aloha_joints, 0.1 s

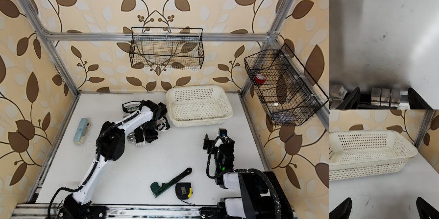R joints 3 78 8 55 8 1, 336 -307 107, 96 -8 -27, -8 -100 1, 92. L joints -36 147 132 -82 -10 34, 391 50 18, 0 20 -98, -95 -32 -7, 67. Camera -116 -59 889, 63 1 -78, 1 -100 -1
[-0.637, 2.572, 2.297, -1.439, -0.169, 0.602, 0.72, 0.051, 1.359, 0.144, 0.952, 0.137, 0.022, 1.00]

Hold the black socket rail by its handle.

[-0.634, 2.572, 2.293, -1.438, -0.168, 0.604, 0.72, 0.051, 1.359, 0.144, 0.952, 0.137, 0.022, 1.00]
